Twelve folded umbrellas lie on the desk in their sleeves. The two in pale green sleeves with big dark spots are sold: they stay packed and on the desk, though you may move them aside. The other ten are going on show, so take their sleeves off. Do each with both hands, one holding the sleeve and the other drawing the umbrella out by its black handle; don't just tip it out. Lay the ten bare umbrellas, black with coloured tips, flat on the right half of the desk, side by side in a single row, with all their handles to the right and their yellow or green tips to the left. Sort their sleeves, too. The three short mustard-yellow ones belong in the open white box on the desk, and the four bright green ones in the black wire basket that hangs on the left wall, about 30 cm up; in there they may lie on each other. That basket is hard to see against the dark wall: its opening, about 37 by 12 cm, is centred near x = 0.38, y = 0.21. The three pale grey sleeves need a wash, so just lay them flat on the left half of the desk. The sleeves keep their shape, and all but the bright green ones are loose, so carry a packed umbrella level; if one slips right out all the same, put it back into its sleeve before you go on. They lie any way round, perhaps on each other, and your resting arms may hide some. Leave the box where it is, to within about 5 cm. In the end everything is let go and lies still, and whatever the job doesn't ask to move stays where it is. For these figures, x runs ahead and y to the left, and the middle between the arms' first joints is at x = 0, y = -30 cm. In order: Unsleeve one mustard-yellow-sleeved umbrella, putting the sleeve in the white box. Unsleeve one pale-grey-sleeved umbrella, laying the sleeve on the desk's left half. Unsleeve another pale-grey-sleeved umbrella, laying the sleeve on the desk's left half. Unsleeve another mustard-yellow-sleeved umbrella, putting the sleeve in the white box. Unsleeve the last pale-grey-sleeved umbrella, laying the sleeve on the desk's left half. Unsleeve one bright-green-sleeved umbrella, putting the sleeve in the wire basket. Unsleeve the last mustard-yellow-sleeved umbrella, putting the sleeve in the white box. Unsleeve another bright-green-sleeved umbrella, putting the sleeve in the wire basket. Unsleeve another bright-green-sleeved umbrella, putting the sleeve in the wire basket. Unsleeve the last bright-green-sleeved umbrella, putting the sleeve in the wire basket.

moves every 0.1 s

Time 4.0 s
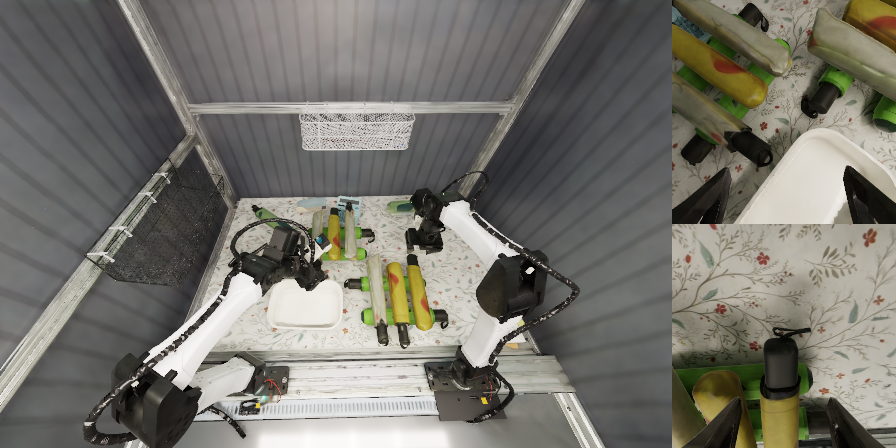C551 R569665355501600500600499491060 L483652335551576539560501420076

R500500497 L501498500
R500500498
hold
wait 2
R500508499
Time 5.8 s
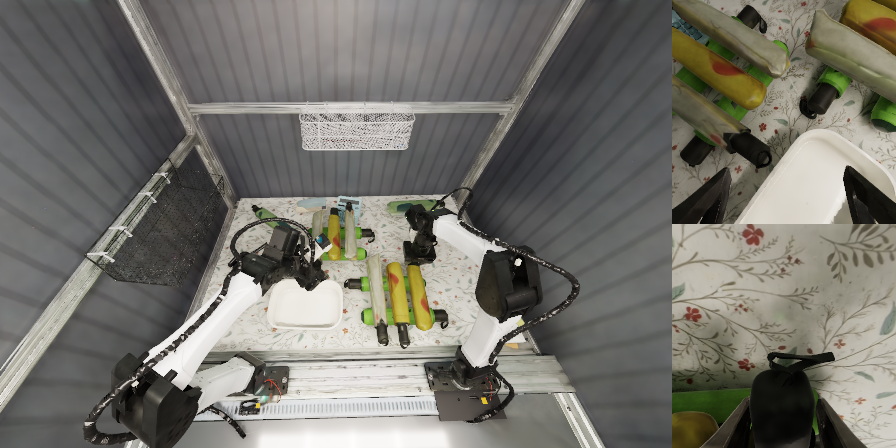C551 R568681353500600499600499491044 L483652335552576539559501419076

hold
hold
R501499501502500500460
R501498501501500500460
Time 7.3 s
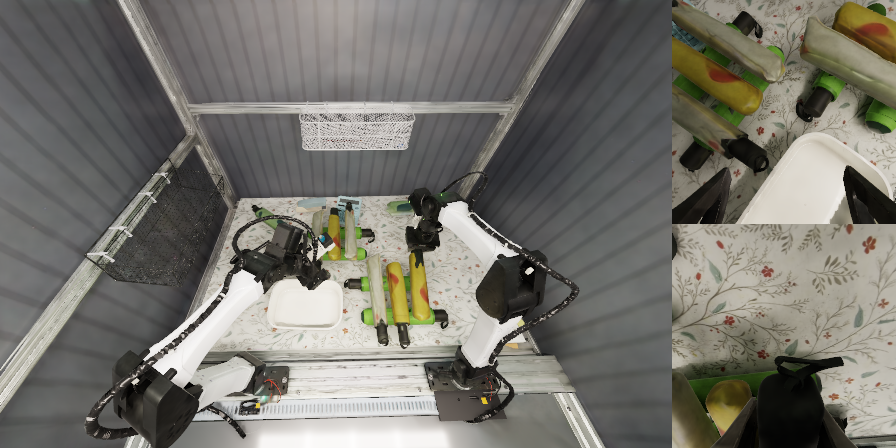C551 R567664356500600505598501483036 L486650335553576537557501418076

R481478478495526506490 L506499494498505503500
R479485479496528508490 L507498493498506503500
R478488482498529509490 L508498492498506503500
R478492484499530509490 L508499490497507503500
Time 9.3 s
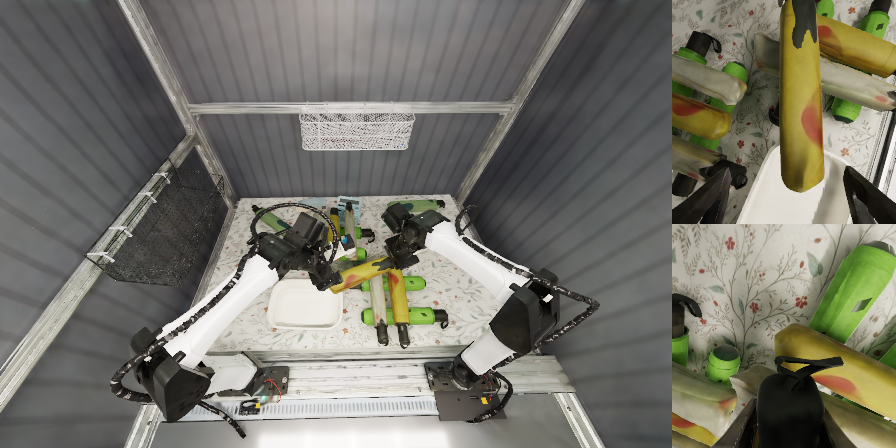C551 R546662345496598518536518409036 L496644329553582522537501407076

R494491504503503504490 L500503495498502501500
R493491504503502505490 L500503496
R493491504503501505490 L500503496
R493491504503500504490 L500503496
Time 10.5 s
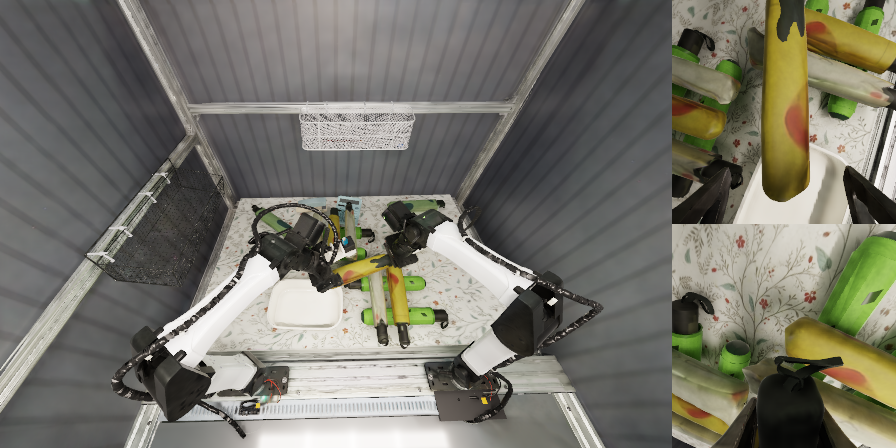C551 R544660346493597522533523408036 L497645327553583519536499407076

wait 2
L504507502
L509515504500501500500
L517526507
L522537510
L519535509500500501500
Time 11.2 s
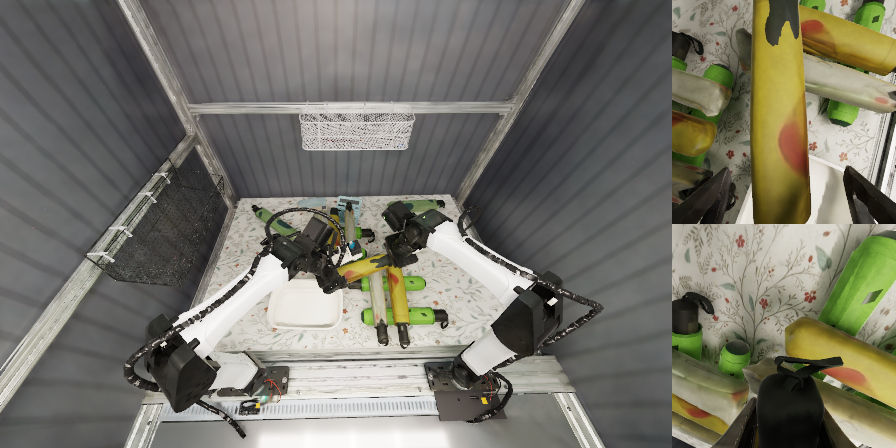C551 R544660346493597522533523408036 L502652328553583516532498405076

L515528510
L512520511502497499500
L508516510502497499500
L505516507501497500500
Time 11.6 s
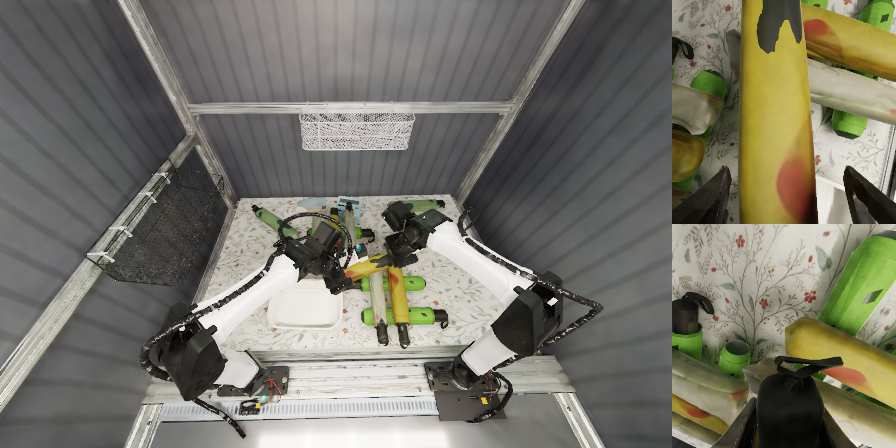C551 R544660346493597522533523408036 L506657330554583516531498405076

L501512505501497501478
L499510503501497501478
L498508503501497501488
L497509502500497502500
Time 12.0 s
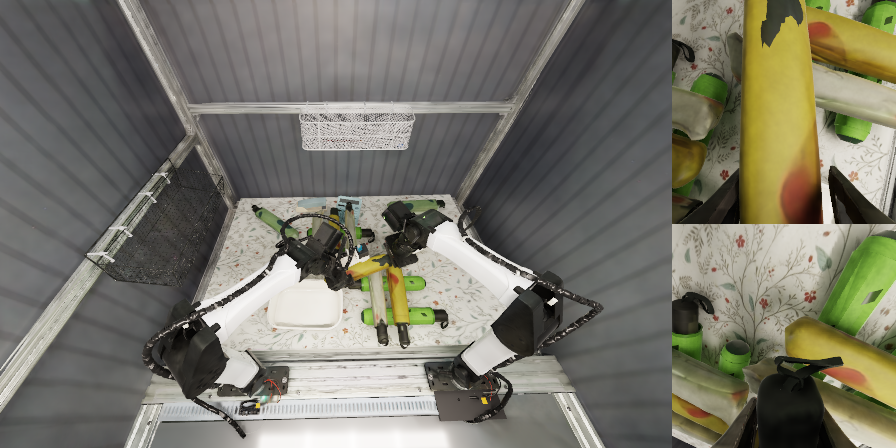C551 R544660346493597522533523408036 L507657331554582517531499405055

L497509501500497502500
L497509501500497502500
L497508501500498501460
L498504502500498501460
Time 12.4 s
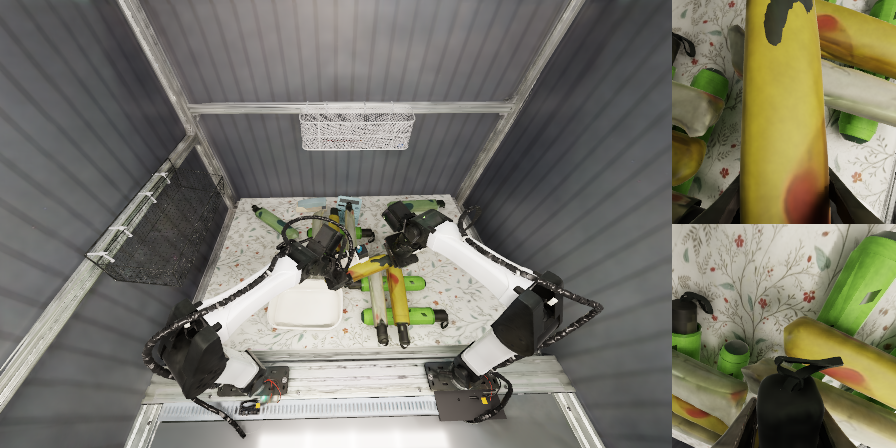C551 R544660346493597521533522408036 L506659331553583518533500406046

L499501500500499500460
L499501499500500500460
L499501500500500500460
L499501500500500500460
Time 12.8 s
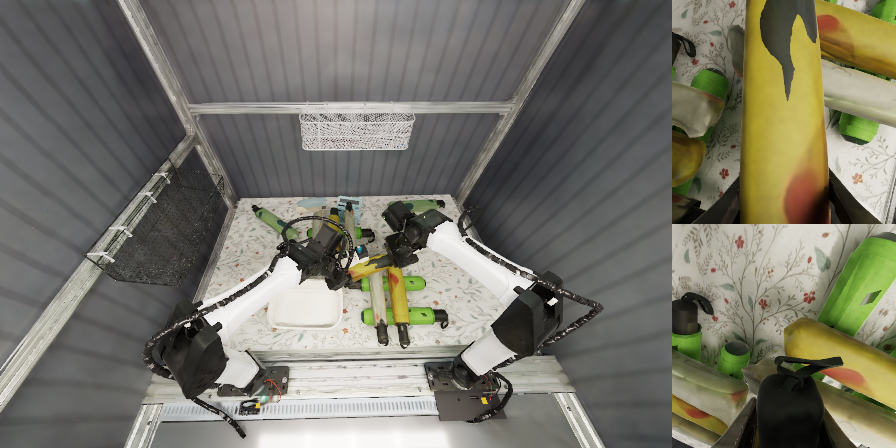C551 R544660346493597521533522408036 L507659331553583519533500406044

R505500502 L497500498
R511500505 L496500498
R522501508 L492500496
R533501512 L488500494
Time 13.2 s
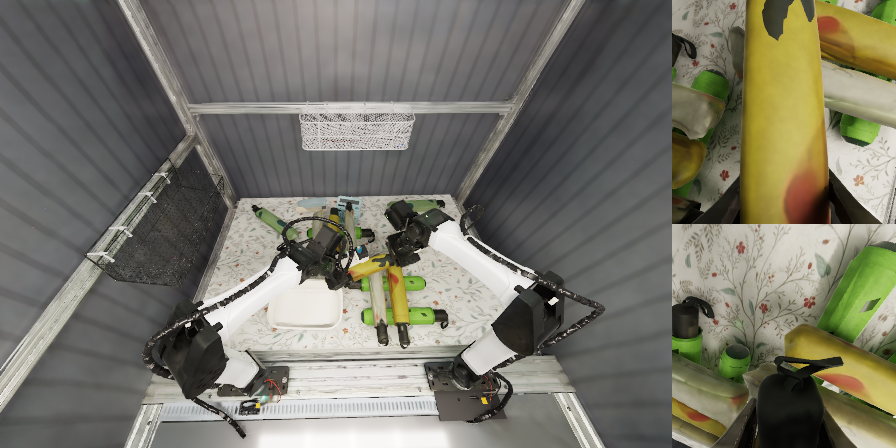C551 R547660347493598521534522408036 L507660331554582519533500406044

R542500514 L482500491
R544498516 L477499490
R535498513 L479499491
R536500513 L478500490497500502490
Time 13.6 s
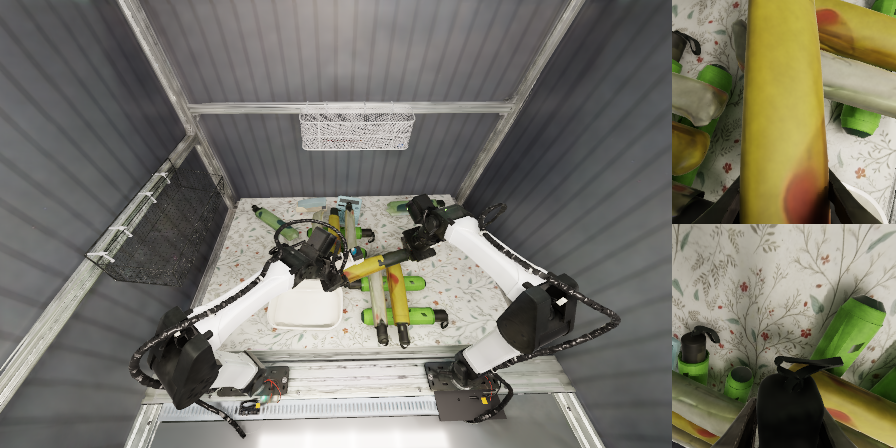C551 R559660351492597521533522408036 L503659330555581520533501406044

R539501513 L476502488496500502490
R535501512 L476502488496500503490
R537501512 L474503486496500503490
R539501514499498498490 L472503486496500503490
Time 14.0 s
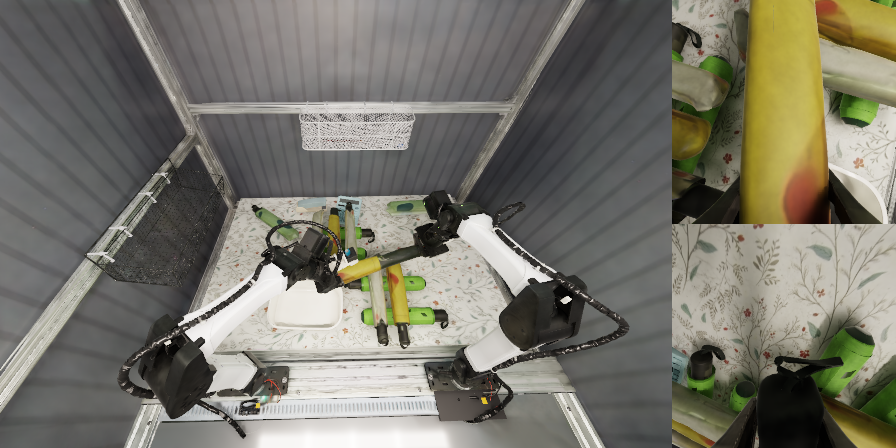C551 R570659355492597522531523408036 L499659329555581520533501406044

R535501513499497498490 L474503487497500503490
R537502515499497498490 L473503486497500504490
R540506514497497498490 L471505484496500504490
R533509512496497499490 L475504486497501503490
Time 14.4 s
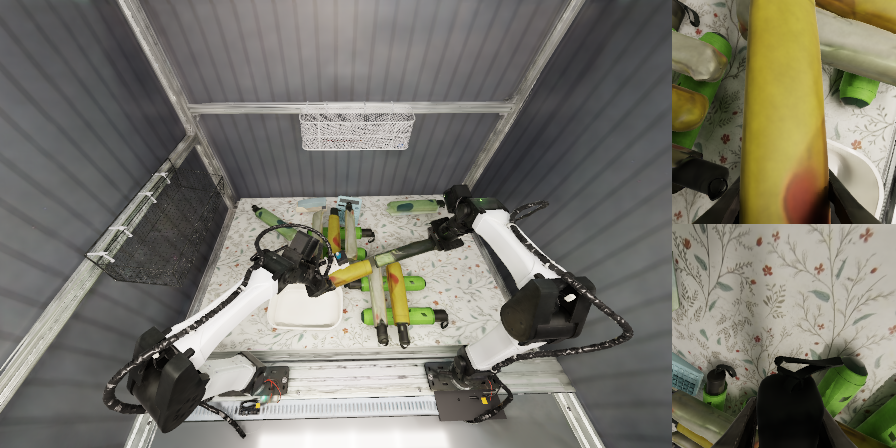C551 R583657360493596526529526408036 L491661326553583519536499407044

R527513517496497500490 L472498486499503500490
R521515523497498501490 L469495484499506498490
R519516529498499502490 L465495480498508497490
R515517536501501503490 L468496477497512495490
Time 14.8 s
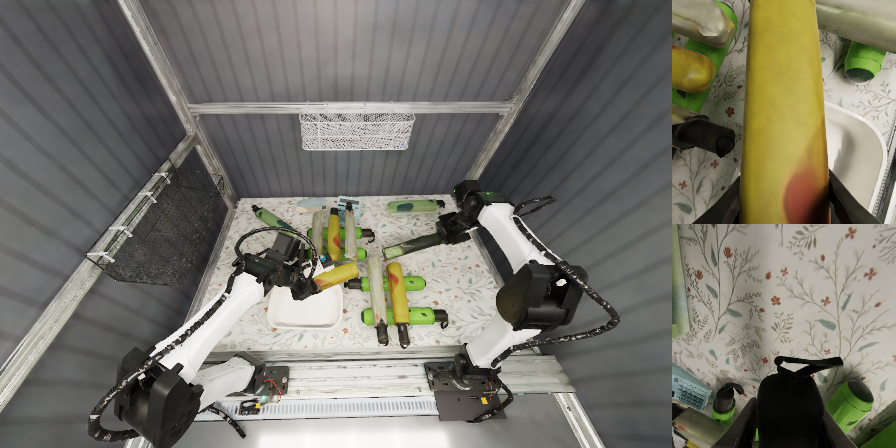C551 R591659367494596526528527408036 L480661324552583519536498407044

R512517541503503504490 L472497474495516493490
R508517545504504504490 L474498472494518492490
R503515534502503504490 L485496475495516492490
R504515534503505504490 L487496474495517492490
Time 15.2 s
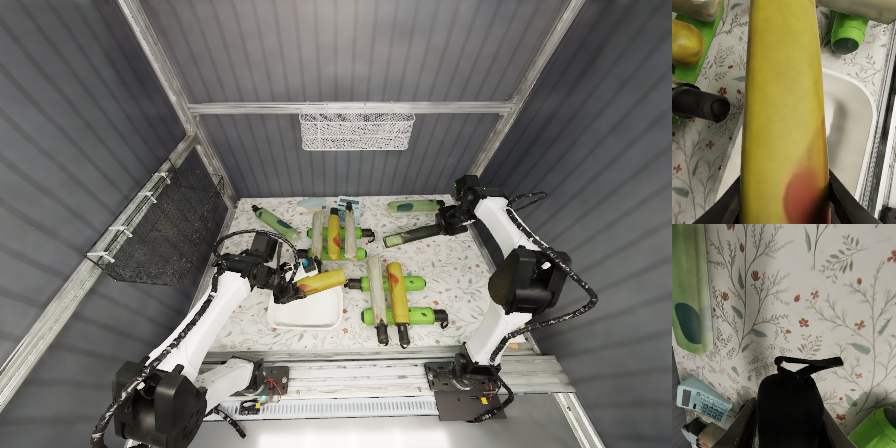C551 R594662379493594532524533409036 L470661320556582511528493404044

R505516536503506504490 L485497474494518491490
R507517544504508504490 L479496474492517490490
R508519550505509504490 L478497474492518491490
R509520550506509504490 L481496474493520492490
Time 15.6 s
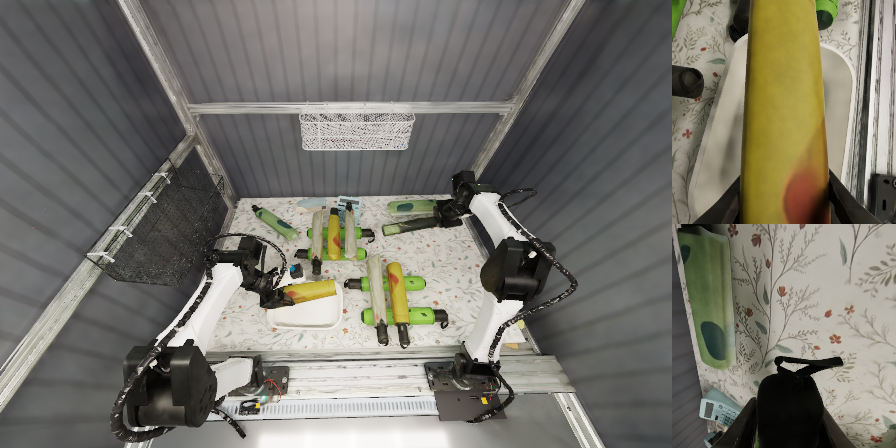C551 R596664392494592538517539409036 L462665315560580497516484403044

R508518544505509504490 L485495475494519493490
R509517544506509504490 L495503479495517498490
R509517546506509503490 L503511483497515504490
R508516539505508503490 L505512487497511506490
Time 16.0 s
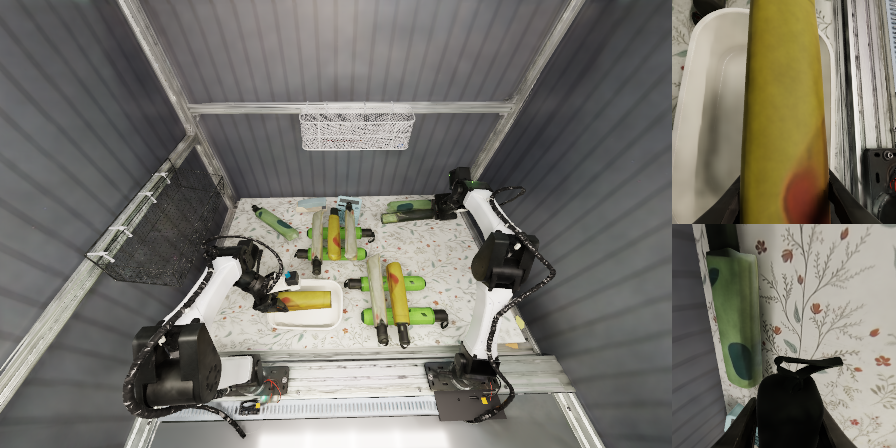C551 R598667403494590544510544411036 L459667312558580487504481402044

R509521539505508502490 L508520490497508509490
R510526538505508502490 L509526494497504510490
R510535535505507501490 L509531497497501508490
R509542528504506501490 L507531499498499505490
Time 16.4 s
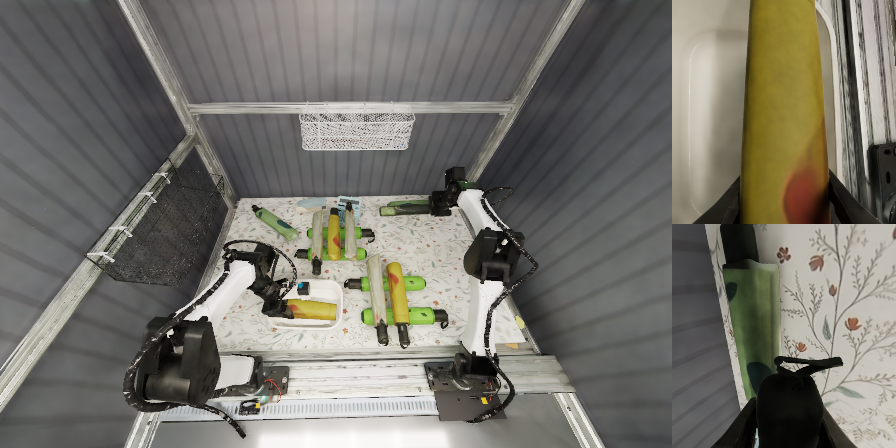C551 R599672414495587550504550413036 L463676309548585480496480402044

R508536518502505500490 L503521502498498503490
R507535512501504500490 L503516502499498499490
R507534509501503500490 L503514502499498496490
R506536507 L503515497498499494490
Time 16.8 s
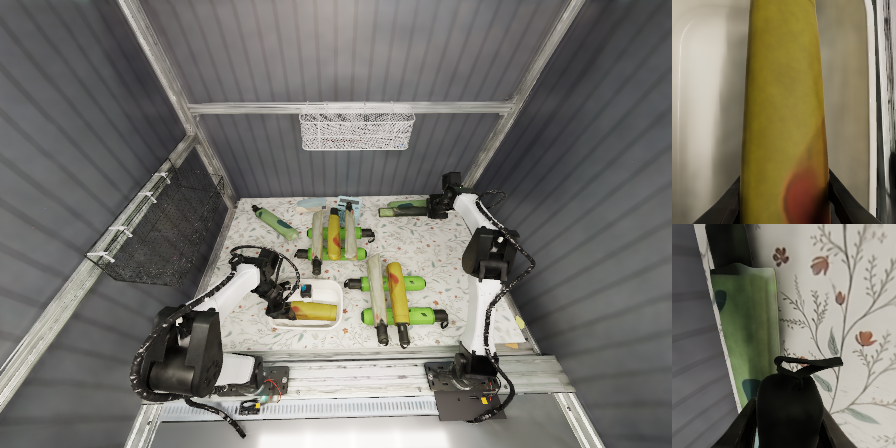C551 R599679417496586551502551414036 L463684310547586481498480402044

R506533505 L504510497498499493490
R506529506 L504505498499499492490
R506527506 L505503499499499491490
R506527506 L505503497498500491490
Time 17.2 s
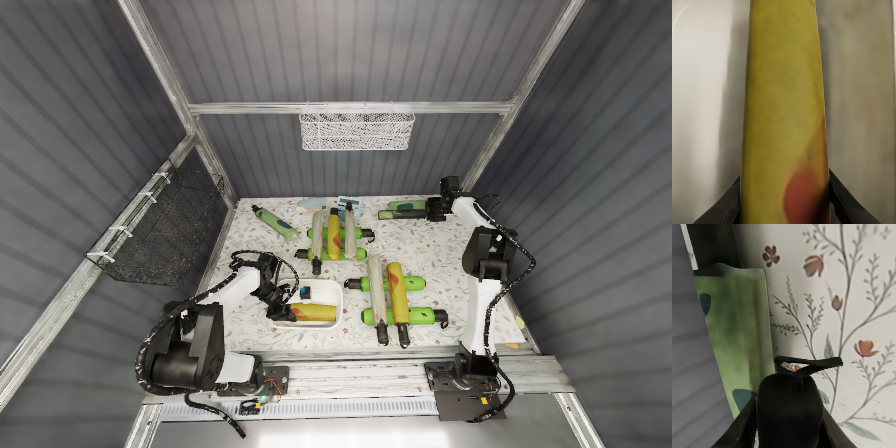C551 R599683417496585552502552415036 L462688310549585483500480402044

R506529504 L506503496498500491490
R506529504 L506502496498500492490
R506530503 L506502496498500492490
R505528503 L505500497498500492490
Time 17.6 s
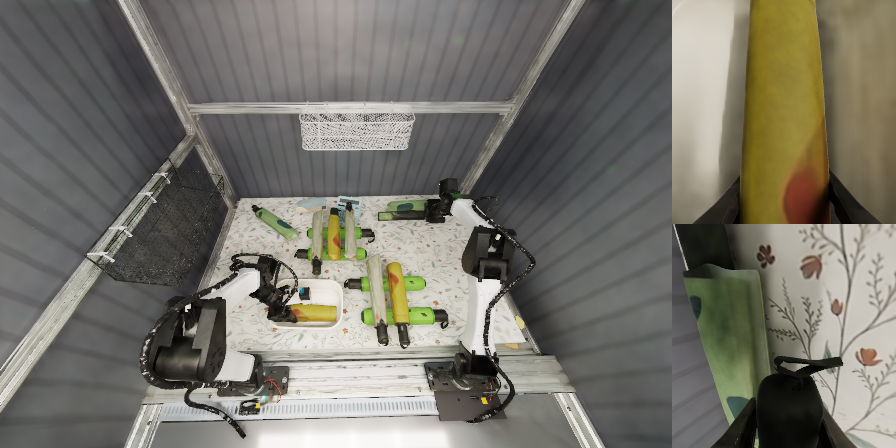C551 R599685417496585552502552415036 L463690310553583483500480402044

R505525502 L504499496498500493490
R505522502 L503497496498501495490
R505521502 L504497495498501496490
R505521502 L503496495498501496490
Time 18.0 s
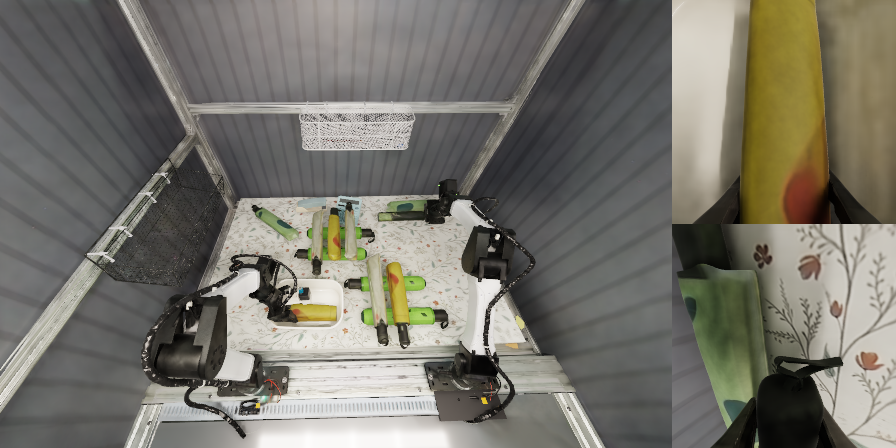C551 R599686418496585552502553415036 L463690311554583483499481402044

R505521502498502500490 L503496495497501496490
R505519500497502500490 L503496495497500496490
R504513499 L503496494497500497490
R503503500 L502496496498500498490
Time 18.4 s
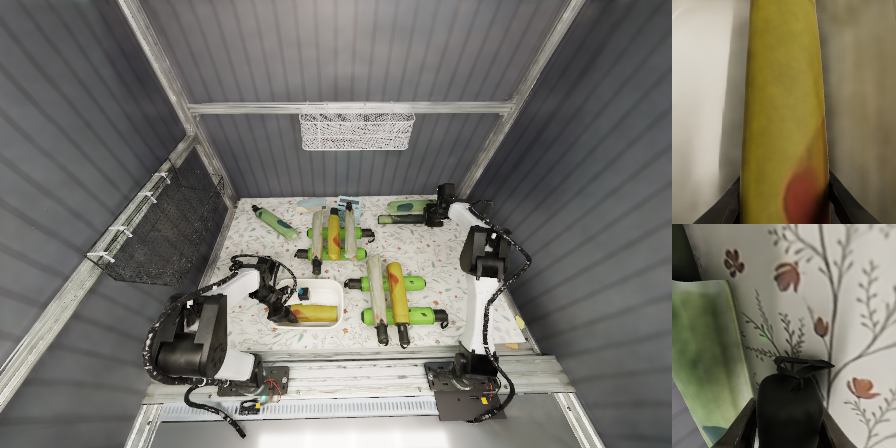C551 R601692418497587550500550413036 L463690310556581482498479402044

R501496501 L501497497
R499494502 L501498499
R499494502
R499494501
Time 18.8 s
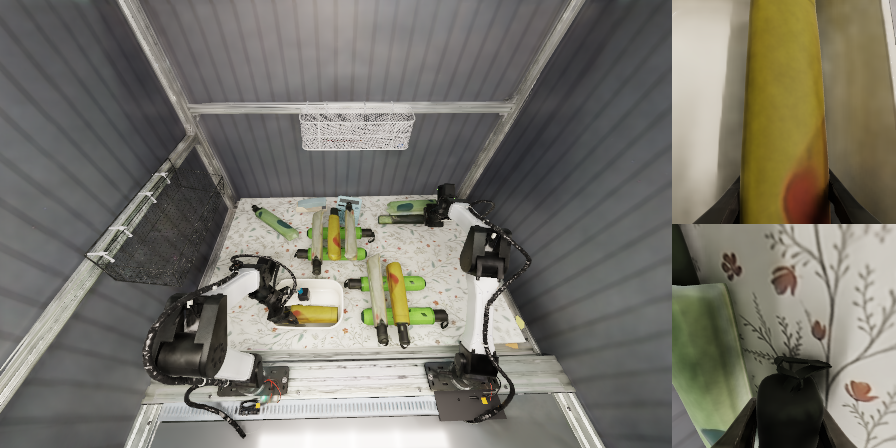C551 R601693418497587550500550413036 L464689309557580481498478403044

R499494501
R499494502
R499495501
R499495501
R499498500
R499498500
R499498500
R500498500
R500498500
R500498500
R500498500
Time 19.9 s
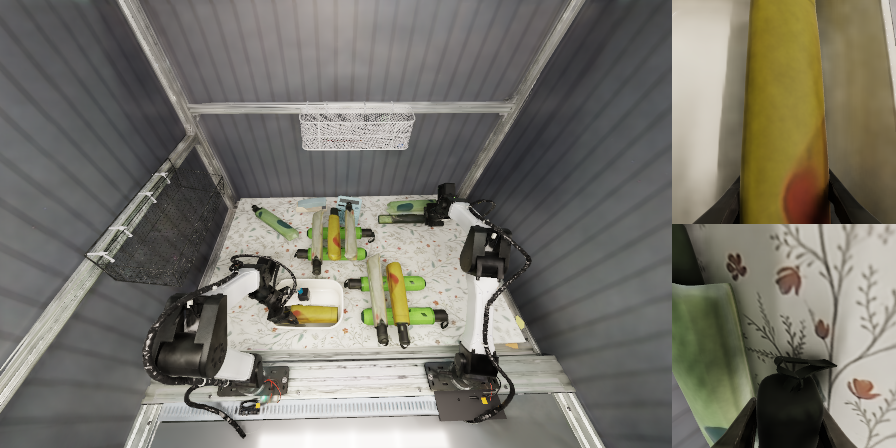C551 R601692418497587550500550413036 L464689309557580481498478403044

R500498500
R500498500
R500498500
R500498500
R500498500
R500498500501500500514 L499501500500500500514
R500498500501500499511 L499501500500500500511
R500498500501500499510 L500501500500500500510
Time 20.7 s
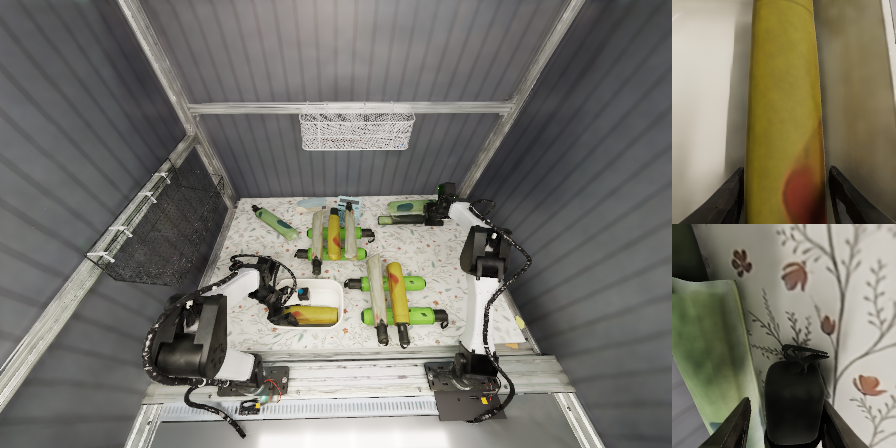C551 R601690419496586552499552414046 L464689309557580481498478402055

hold
R501507496
R501513494496500499500
R501506488495500499500 L498492500
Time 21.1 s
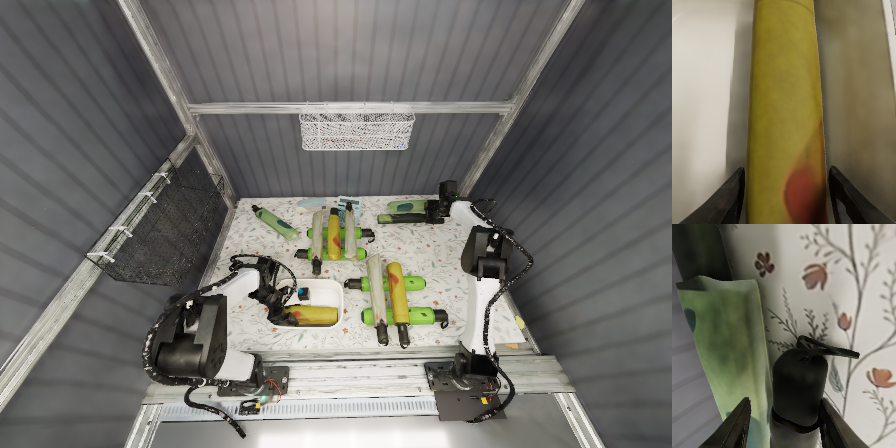C551 R601688420496584554500554416046 L464689309557580481498479402055

R502499484496500499500 L497484500
R499480472496498499500 L494464501
R498459465497497499500 L491449500
R492455466497491497500 L492447504499498501500
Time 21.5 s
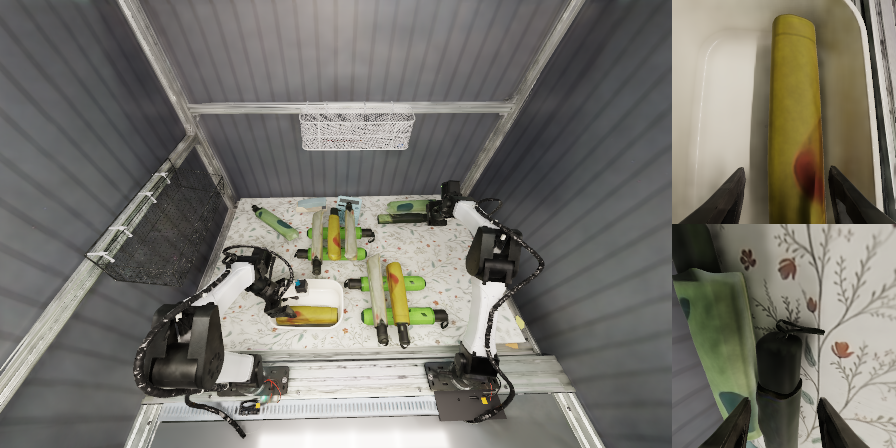C551 R600681412496585552500552415046 L463678314557581486499484401055

R487463470496486496500 L494453505497496501500
R483483472493483496500 L496464505495494502500
R481504471489481496500 L499478515495490503500
R478510472488479496500 L502489526497486504500
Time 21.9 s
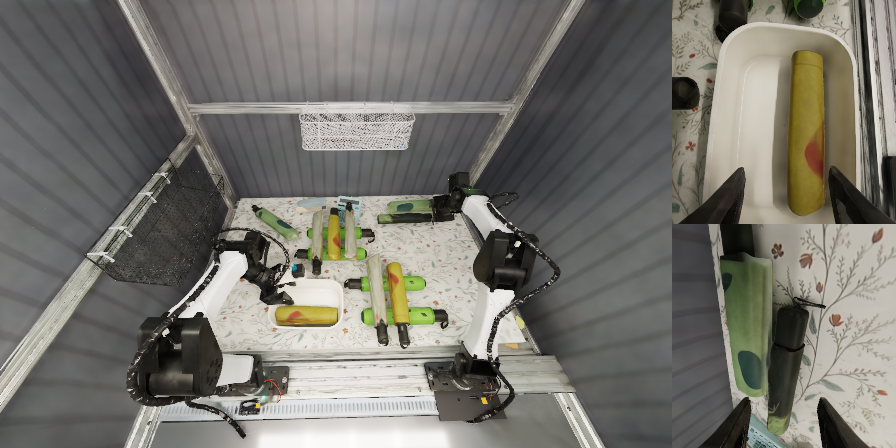C551 R598670408494585552511553416046 L462666319557581491503486401055

R475507474490478496500 L504498533498484504500
R473501476492477496500 L506503540499482505504
R473496477494477495500 L506504546501481506500
R475495478494478495500 L506503548502481506500
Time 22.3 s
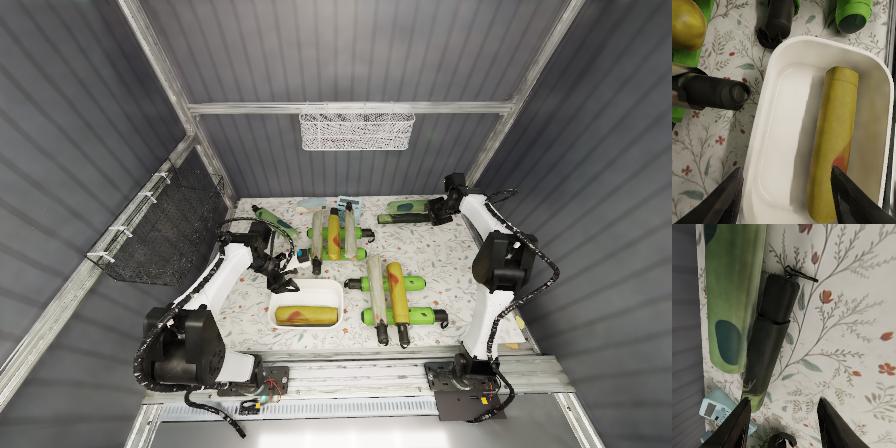C551 R592671402488589544531546416046 L465665330555584500521486403058

R476496479494478495500 L505502551503481506500
R476497479494478495500 L505503552504480507500
R477495480495479495500 L505503552504481507500
R477492480496478495500 L505503552504480507505
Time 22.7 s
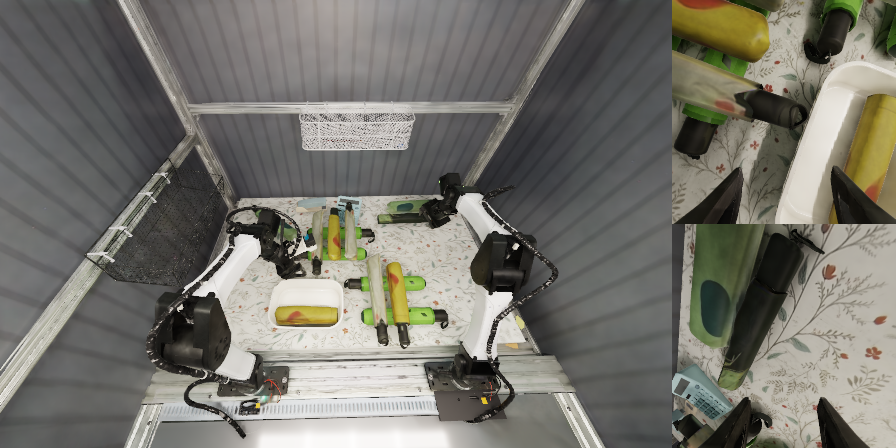C551 R587670397485591538546540421046 L467664342550586509535490407058

R477490481497477495500 L504502554504479507505
R478490482498478495500 L503502553504480507500
R477490482498478495505 L503502554504480508500
R477491480497478494505 L503502554504480508500
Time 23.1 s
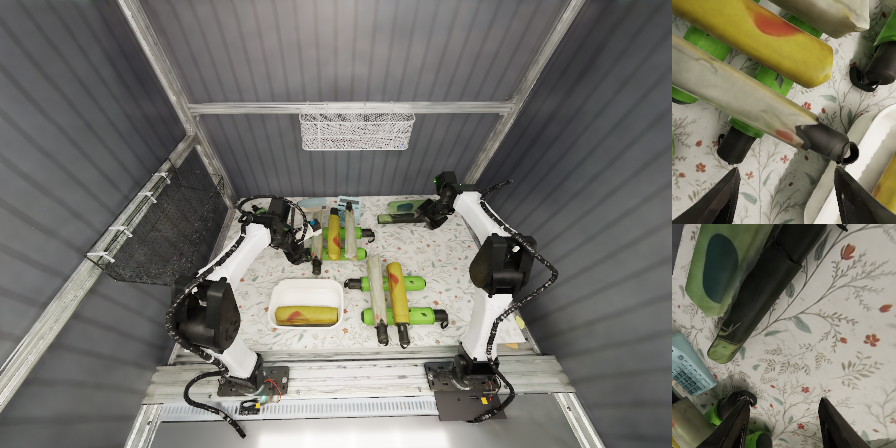C551 R581667393483593534563536432049 L470664357542589521553495415063

R478492481497479494500 L503503552504480508500
R478492481498478494500 L503503552504480508500
R479492480498478494500 L502503552503479508500
R480492481498479494500 L502503550503480508500
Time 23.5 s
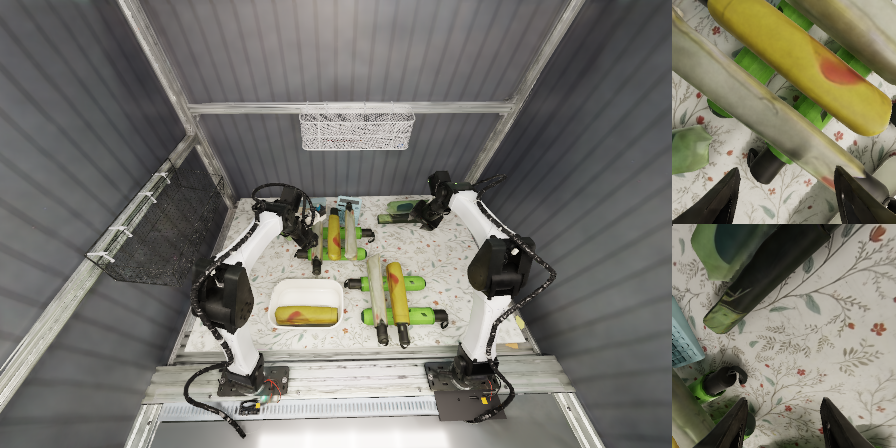C551 R574665389481594530577533445050 L474663372532590529566501425063

R480492480498479494500 L501504549502479509506
R480493480499478494500 L500506547501479509506
R482493481499479494500 L500506544500480509500
R480492479500477493500 L496508528496471502500
